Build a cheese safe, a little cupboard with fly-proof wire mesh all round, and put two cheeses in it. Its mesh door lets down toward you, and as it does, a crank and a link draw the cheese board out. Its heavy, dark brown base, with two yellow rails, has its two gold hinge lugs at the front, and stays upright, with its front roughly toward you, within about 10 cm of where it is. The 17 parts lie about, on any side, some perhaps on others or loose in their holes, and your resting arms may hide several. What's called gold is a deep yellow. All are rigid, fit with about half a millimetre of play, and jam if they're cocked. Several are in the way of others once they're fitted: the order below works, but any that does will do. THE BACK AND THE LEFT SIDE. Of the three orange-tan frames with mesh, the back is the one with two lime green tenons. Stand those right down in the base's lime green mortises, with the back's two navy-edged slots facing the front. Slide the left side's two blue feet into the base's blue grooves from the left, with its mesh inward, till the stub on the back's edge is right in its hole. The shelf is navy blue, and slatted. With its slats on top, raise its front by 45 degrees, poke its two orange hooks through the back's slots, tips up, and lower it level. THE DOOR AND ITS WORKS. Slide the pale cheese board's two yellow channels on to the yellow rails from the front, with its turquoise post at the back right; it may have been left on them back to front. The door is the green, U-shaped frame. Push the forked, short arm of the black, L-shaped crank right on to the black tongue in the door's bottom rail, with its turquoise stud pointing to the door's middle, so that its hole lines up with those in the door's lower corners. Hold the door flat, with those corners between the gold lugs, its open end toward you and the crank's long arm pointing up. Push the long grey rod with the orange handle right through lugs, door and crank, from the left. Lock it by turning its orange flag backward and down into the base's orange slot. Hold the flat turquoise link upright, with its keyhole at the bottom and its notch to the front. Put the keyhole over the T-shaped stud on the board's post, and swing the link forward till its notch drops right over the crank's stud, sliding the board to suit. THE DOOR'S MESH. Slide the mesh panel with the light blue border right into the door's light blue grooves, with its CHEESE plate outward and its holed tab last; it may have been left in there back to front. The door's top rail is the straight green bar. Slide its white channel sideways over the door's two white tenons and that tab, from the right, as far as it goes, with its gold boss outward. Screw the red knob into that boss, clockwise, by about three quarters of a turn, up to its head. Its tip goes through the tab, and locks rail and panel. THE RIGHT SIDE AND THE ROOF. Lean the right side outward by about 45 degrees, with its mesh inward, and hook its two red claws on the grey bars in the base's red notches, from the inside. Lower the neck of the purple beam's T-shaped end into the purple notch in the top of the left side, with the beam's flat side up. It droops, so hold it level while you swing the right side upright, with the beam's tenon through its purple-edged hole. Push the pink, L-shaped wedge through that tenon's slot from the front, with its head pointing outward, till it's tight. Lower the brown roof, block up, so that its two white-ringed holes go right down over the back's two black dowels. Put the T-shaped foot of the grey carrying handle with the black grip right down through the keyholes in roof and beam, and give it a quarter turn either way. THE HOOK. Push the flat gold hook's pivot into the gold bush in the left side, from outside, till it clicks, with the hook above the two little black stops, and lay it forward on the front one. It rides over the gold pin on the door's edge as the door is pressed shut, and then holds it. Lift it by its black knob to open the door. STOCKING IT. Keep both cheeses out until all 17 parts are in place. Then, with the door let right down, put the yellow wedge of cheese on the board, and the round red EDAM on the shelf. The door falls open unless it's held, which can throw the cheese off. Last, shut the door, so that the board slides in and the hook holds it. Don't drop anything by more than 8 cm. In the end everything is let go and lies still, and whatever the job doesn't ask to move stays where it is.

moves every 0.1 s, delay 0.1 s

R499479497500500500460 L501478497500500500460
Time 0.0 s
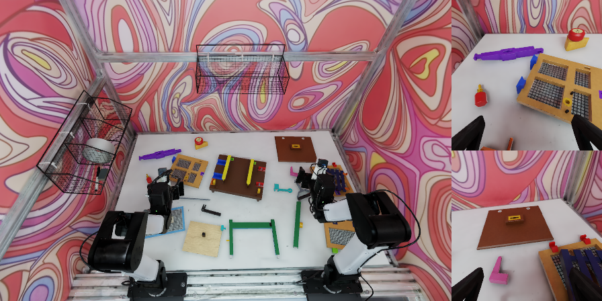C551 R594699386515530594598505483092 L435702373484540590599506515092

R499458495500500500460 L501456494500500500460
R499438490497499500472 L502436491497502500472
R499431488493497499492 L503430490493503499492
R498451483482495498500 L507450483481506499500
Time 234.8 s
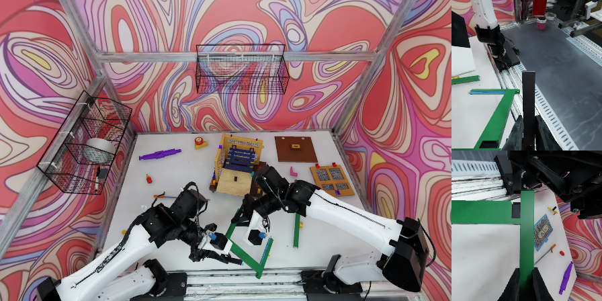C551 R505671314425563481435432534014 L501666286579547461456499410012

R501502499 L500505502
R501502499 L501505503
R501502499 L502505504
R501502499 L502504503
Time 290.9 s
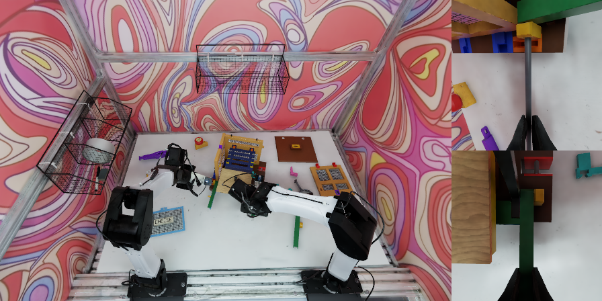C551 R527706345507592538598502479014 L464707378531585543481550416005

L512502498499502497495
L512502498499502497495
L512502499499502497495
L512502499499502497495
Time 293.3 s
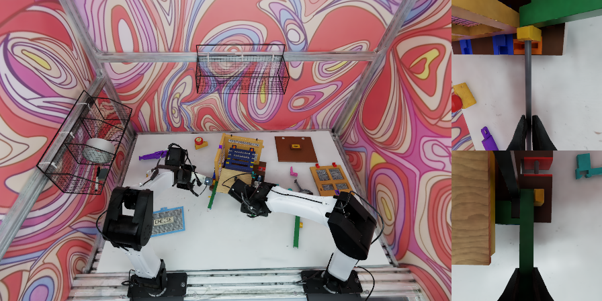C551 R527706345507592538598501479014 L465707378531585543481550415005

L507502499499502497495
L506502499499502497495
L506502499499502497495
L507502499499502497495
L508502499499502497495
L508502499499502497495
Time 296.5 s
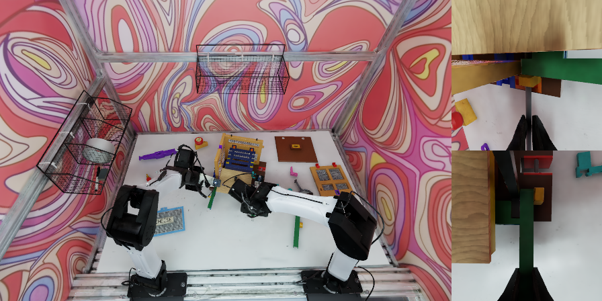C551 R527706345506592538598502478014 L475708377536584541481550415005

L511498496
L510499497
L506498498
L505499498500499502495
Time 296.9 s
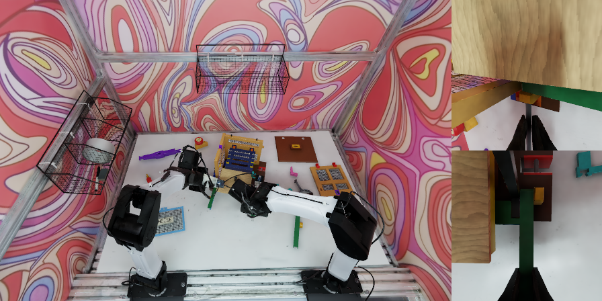C551 R527706345506592538598502478014 L479708376537584541481550416005

L505499498501498503495
L506499498501498504495
L503499499501498504495
L498499500501498504495
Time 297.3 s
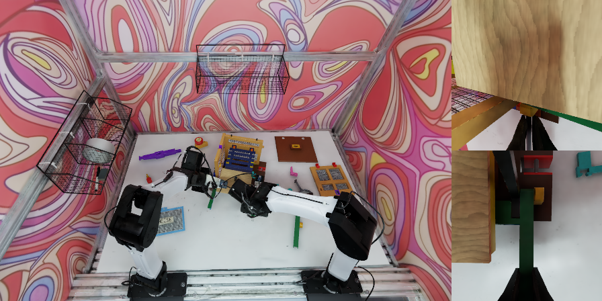C551 R527706345506592538598502478014 L482708375537583541481550415005

L495499501501498504495
L496499501501498504495
L496499501501498504495
L496499501501498504495
L496499501501498504495
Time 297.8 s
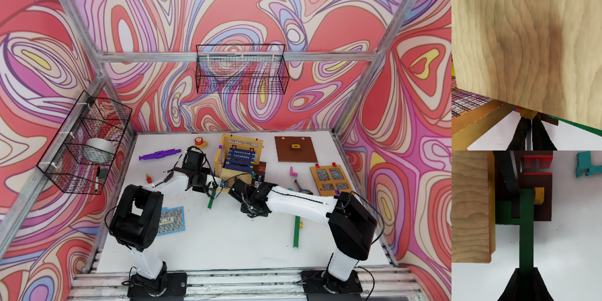C551 R527706345506592538598502478014 L482708375537583541482550415005

L496499501501499504495
L496499501501499504495
L497500501501499502495
L498500501500500500495
L498500501500500500521
L498500501500500500521
L498500500499500500516
L497503496
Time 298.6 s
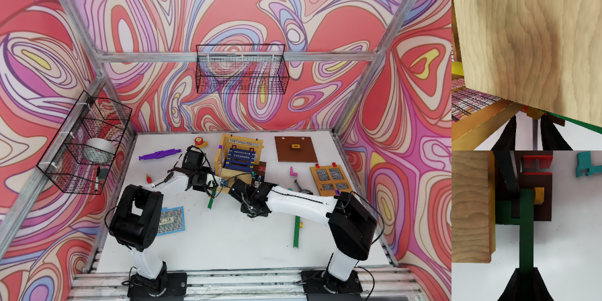C551 R527706345506592538598502478014 L482707376538582543482552416024

L497503496497500501500
L497503497
L490486489
L482469482
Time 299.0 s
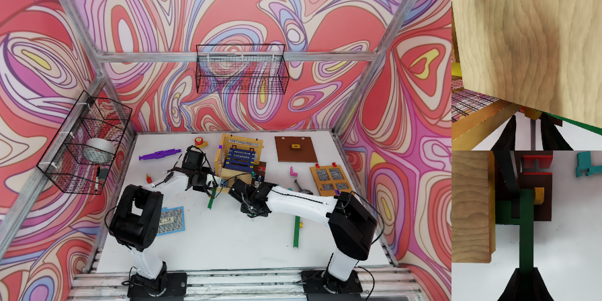C551 R527706345506592538598502478014 L483708374539584538481548414025

L480466490503498503500
L483472493503498503500
L486486503505497504500
L487494508504497504500
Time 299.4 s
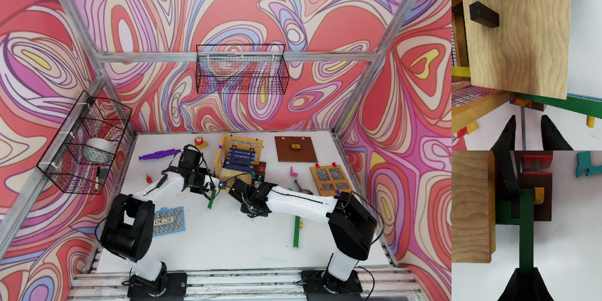C551 R527706345506592538598502478014 L482701368541584536480547414025

L487493511506497504500
L488492512506497504500
L489492512506497504500
L492492510506497503500
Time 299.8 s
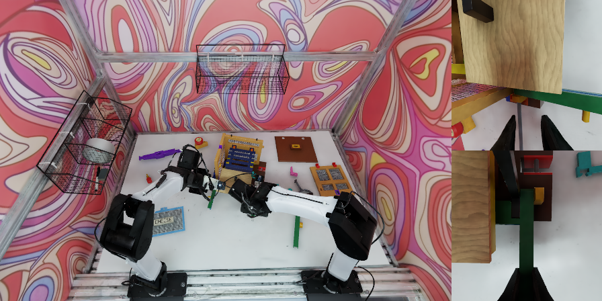C551 R527706345506592538598502478014 L480702368539585536480546413025

L495492509505498502500
L497492507505498501500
L499495505
L500498502
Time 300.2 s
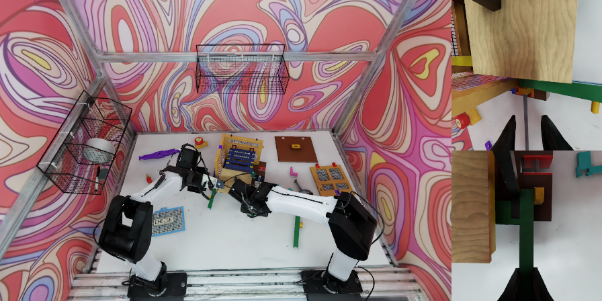C551 R527706345506592538598502478014 L479700370537584540481549415025

hold
hold
L501502498
L501502498
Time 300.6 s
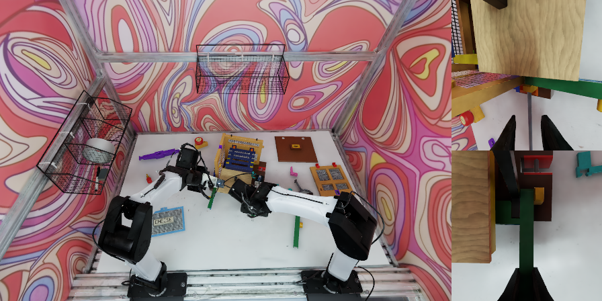C551 R527706345506592538598502479014 L479699371537583541481550416025

L501502498
L501502498
L500502498
L500502498
L500502498
L500502498
L500502498
L500502498
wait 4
L497498498498494495511
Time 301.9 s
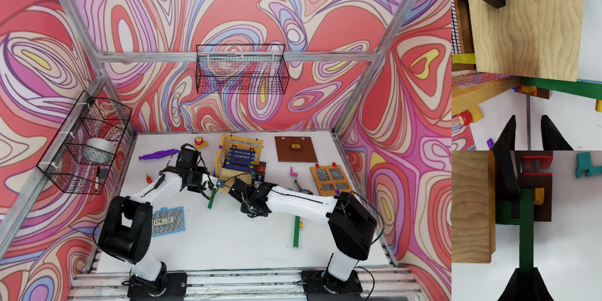C551 R527706345506592538598502479014 L478700371537583541481550415025

L494496495497488491511
L492495496496483486506
L491494499496481484500
L492495503497480482500
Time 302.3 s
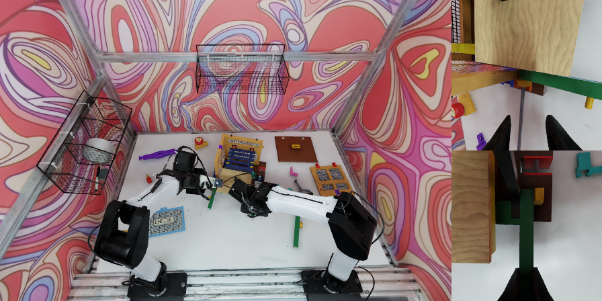C551 R527706345506592538598502479014 L476699369538582544498548412035

L493497504496480482500
L494497505496480481500
L494495507497480481500
L494495507497480480500
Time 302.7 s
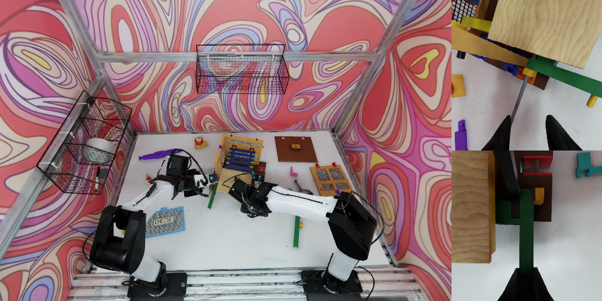C551 R527706345506592538598502479014 L472700368540578547521543412035

L493495507497480480500
L493495508497480480500
L493495508497481480500
L492495508497481479500
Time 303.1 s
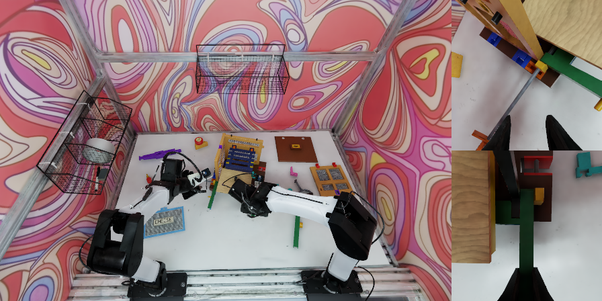C551 R527706345506592538598502479014 L469701369543573553549531418035

L492494508497482479500
L491494508498482479500
L492494509498483479500
L492494509498483478500
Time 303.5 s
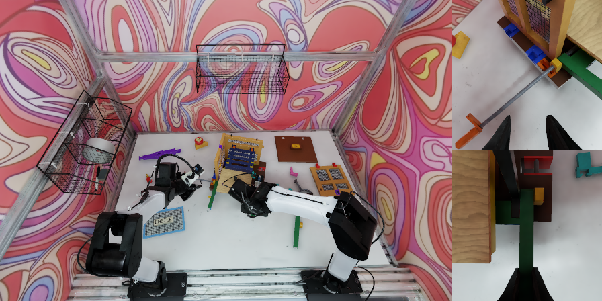C551 R527706345506592538598502479014 L465702369545568558566518427035

L491493509498483478500
L490493508498483478500
L490494508498484478500
L490493508498485478500
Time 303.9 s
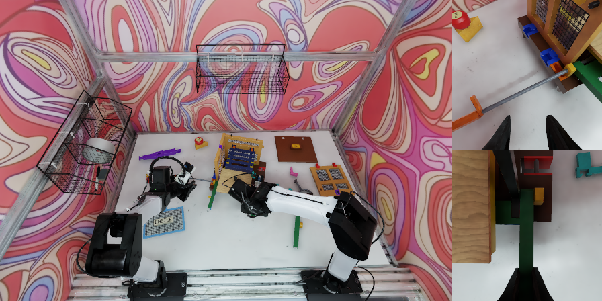C551 R527706345506592538598502479014 L461703370546562563581500441035

L490493508498485478500
L490494508498485478500
L490496507497485477500
L489497507497486477500
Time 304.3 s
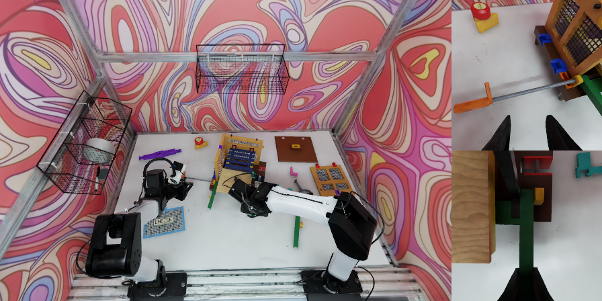C551 R527706345506592538598502479014 L457702371547554570588478458035

L489498507496486477500
L489499506496487477500
L489499506496487477500
L489500505497488476500
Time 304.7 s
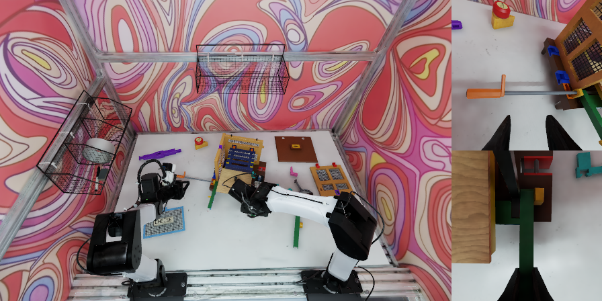C551 R527706345506592538598502479014 L454702371547549574587459472035

L489500505497488476500
L489499505497489476500
L489496506497489476500
L489496506498489476500
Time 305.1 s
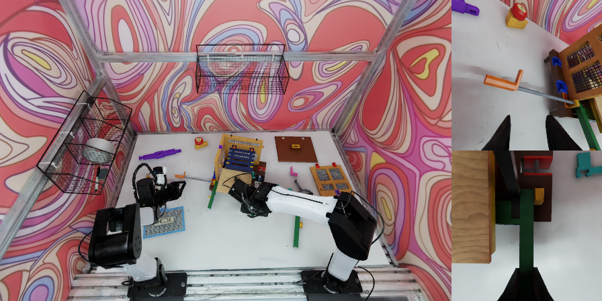C551 R527706345506592538598502479014 L450704371547542578577438487035

L489497504497490476500
L490498504497490476500
L489497504497490476500
L490497504498491476500
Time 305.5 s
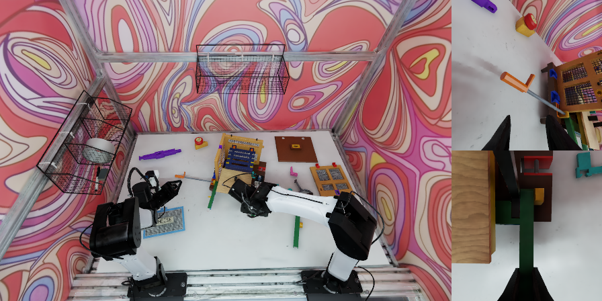C551 R527706345507592538598502479014 L446705371546535581561420500035

L490498504498491476500
L490498505498492476500
L491497505498492476500
L491497506498492475500
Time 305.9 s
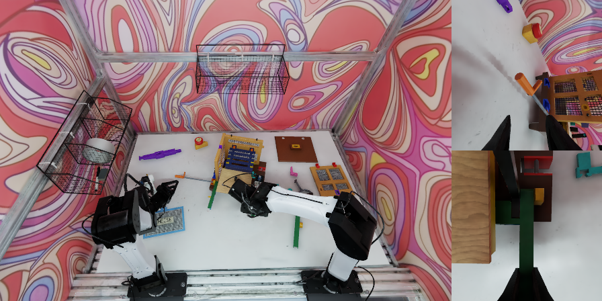C551 R527706345507592538598502479014 L443706372545528585536407512035

L492498506498493476500
L494497505499495483500
L496496506501496486500
L497497508501497488500
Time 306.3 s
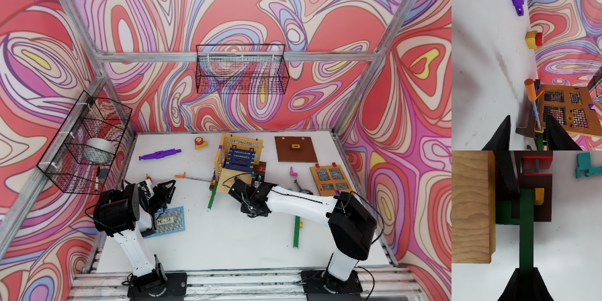C551 R527706345507592538598502479014 L441707372545523586516403517035

L498503508500497488500
L498503510500498488500
L498498509502498493500
L498496508503499496500
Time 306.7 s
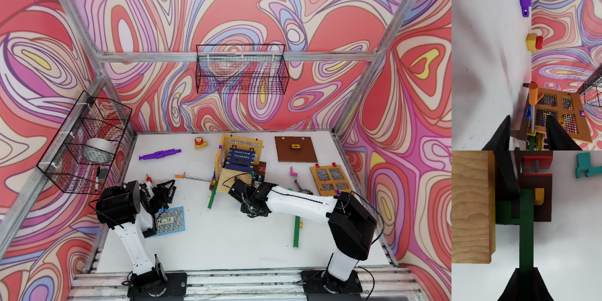C551 R527706345507592538598502479014 L441709373545520587503402521035

L498495505503500499500
L498497505503500500500
L499499504
L499499504503500502500
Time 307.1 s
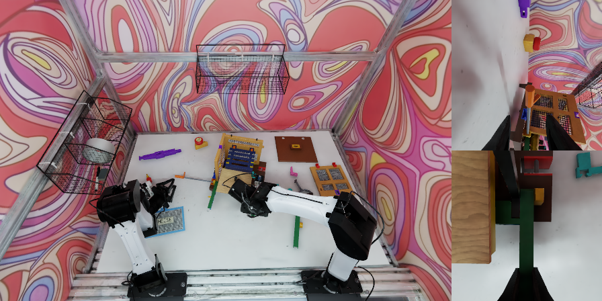C551 R527706345507592538598502479014 L441708374545518588499402520035

L499500503
L499501502
hold
hold
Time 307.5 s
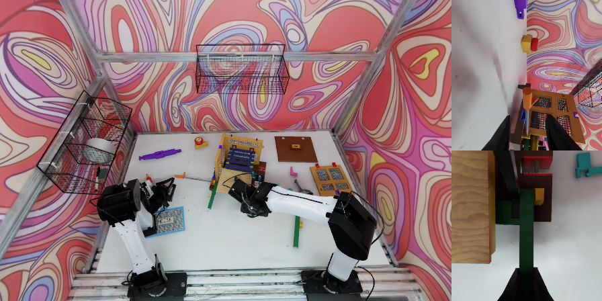C551 R527706345507592538598502479014 L440707375545516588500402518035

hold
hold
hold
L497500499498499500500
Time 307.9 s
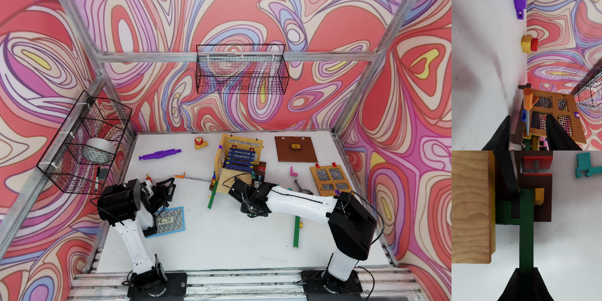C551 R527706345507592538598502479014 L440707375545516588501402518035

L495500498497498500500
L496500498497498500500
L497498499
L497498499
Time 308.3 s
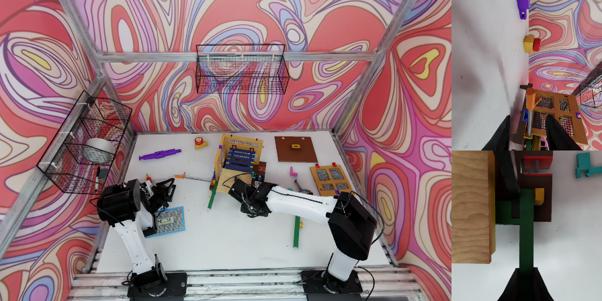C551 R527706345507592538598502479014 L440708375545518588501402519035

L497498499
L497498499
L498498499
L499499499
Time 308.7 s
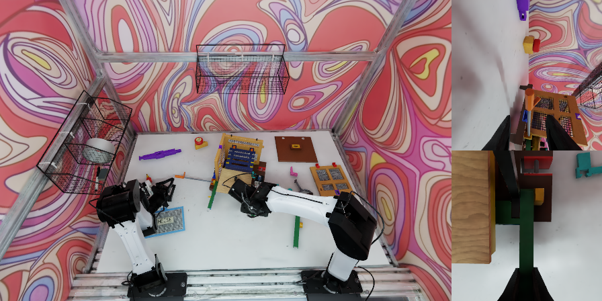C551 R527706345507592538598502479014 L440708375544518588501402520035

hold
hold
hold
hold
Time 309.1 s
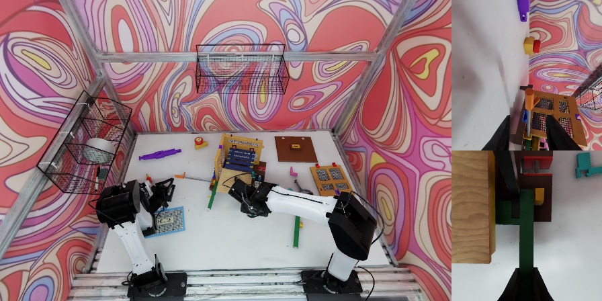C551 R527706345507592538598502479014 L439708375543519588501402520035

hold
L505500508501501500500
L510501515502501500500
L510500515
L510504517
L508506515
L507507516
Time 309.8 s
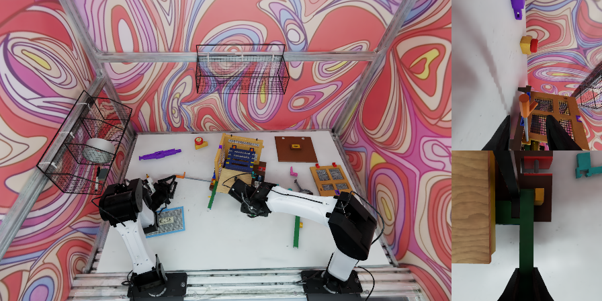C551 R527706345507592538598502479014 L442707379544517588502402518035

L507507514
L506507512
L505507508
L505508508
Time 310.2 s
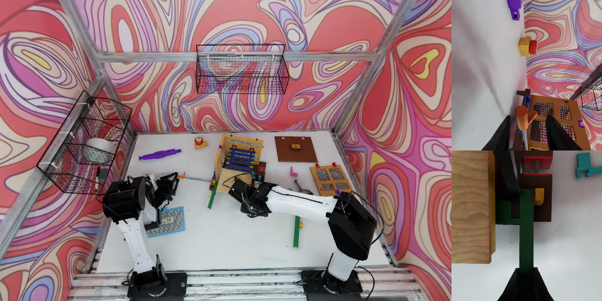C551 R527706345507592538598502479014 L443707382544516588503401517035

L506509508498500498500
L507510510498500498500
L506509509
L504508506
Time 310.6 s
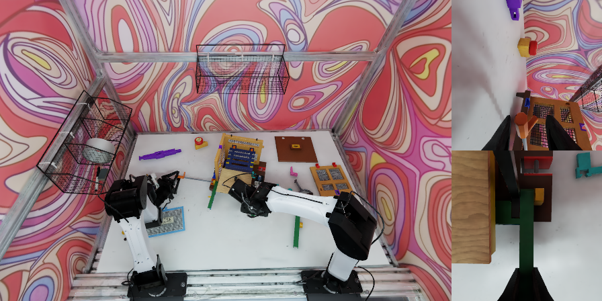C551 R527706345507592538598502479014 L445708385544516589503401517035

L503507504
L503507503498501498500
L503507503498501498500
L503507502498501498500
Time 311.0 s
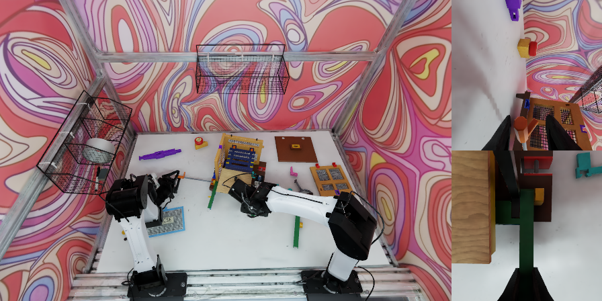C551 R527706345507592538598502479014 L444708385543516589502401517035

L503507501
L503504500
hold
L500498501
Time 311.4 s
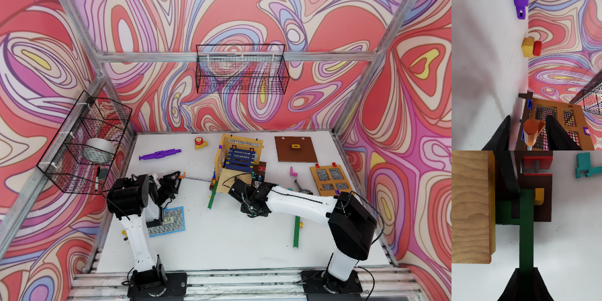C551 R527706345507592538598502479014 L445710385544517588501402519035

L499498501
hold
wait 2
L499499500500500501464
L499499500500500501464
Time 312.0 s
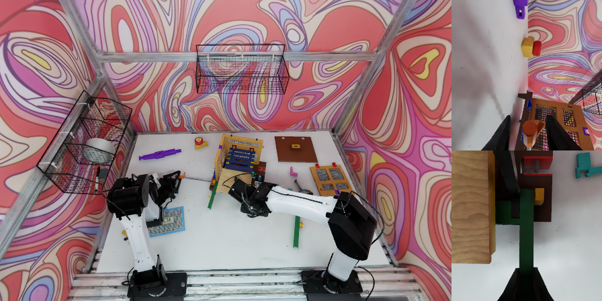C551 R527706345507592538598502479014 L445710386544517588501402519025

L499499500500500501485
L500499500500500501489
L500499500500500501489
L500499500500500501489
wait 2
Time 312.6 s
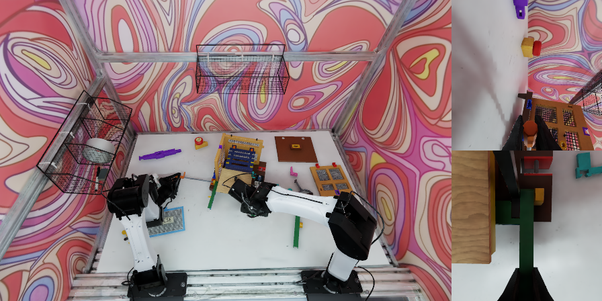C551 R527706345507592538598502479014 L445710386544517588501402519011

hold
hold
hold
hold
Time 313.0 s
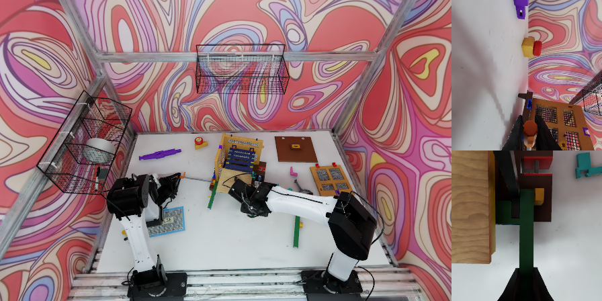C551 R527706345507592538598502479014 L445710386544518588501402519011

hold
L500498501496501503490
L500496502491502506490
L500498502485501507490
L500503501480501506490
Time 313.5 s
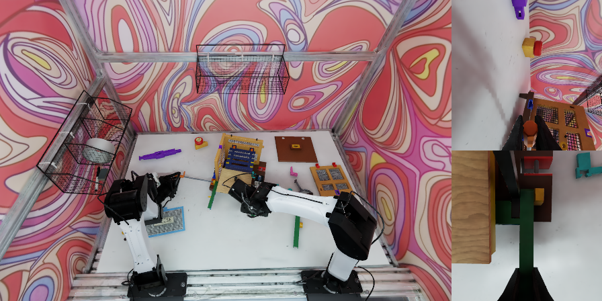C551 R527706345507592538598502479014 L445708386544523587506403522011

L499508499475499503490
L499511499473498502490
L499511497473498502490
L499511496473497502490
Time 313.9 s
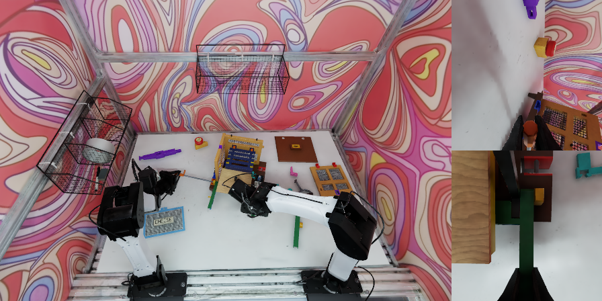C551 R527706345507592538598502479014 L445707387543545579514411543011

L499510495473497503490
L499509495473497503490
L499509494472497504490
L499508493473497504490
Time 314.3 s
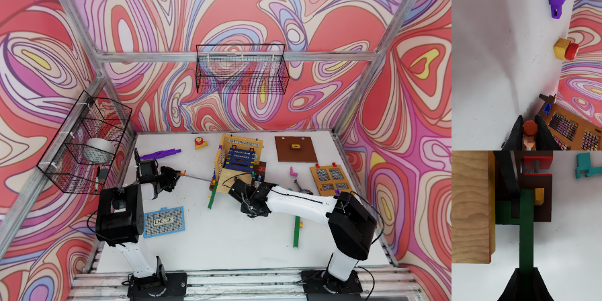C551 R527706345507592538598502479014 L445708387540564566518424563011

L499508492473497504490
L498510492473496503490
L499510493479497501490
L499509494486497500490
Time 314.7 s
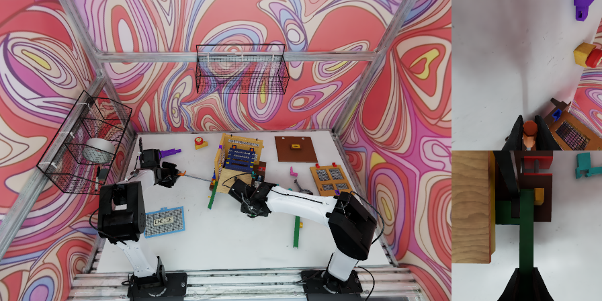C551 R527706345507592538598502479014 L445708386535578552521439577011

L499508494492497499490
L501508495494498498490
L501508496494498498490
L501508496494498498490
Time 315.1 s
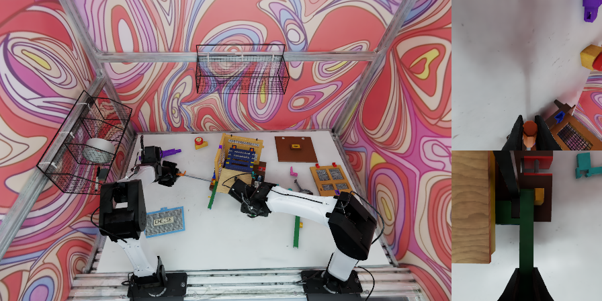C551 R527706345507592538598502479014 L445709386534581548521443580011

L501507496495499498490
L501506497497499498490
L501505497
L501504498
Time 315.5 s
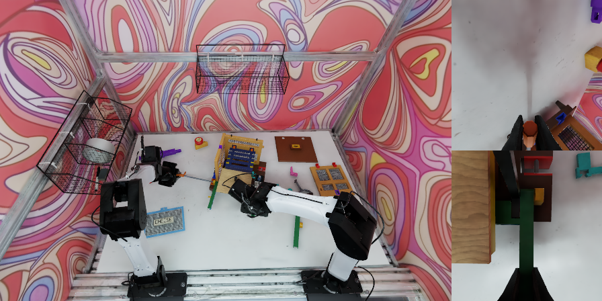C551 R527706345507592538598502479014 L445709385534582546520446582011

L501503498
L501503498
L500502499
L500502499
L500502499
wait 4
